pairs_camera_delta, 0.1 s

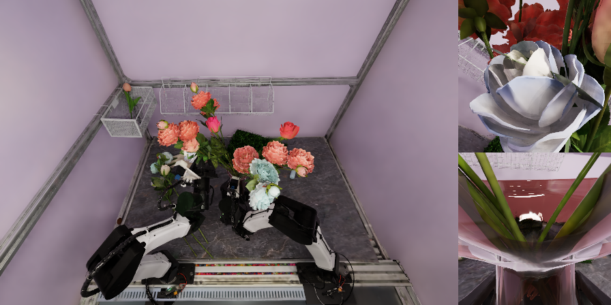R 40 134 868, 26 -73 63, 97 18 -18, 78. L -98 8 694, -1 -96 27, 74 -19 -64, 22. Camera 878, -1 -65 -76

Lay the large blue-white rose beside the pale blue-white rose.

R: position x=+0 y=+0 z=+0 grip=-42 | L: position x=+4 y=+0 z=+6 rotation rx=-0.7 ry=+0.6 rz=+1.4 grip=-12
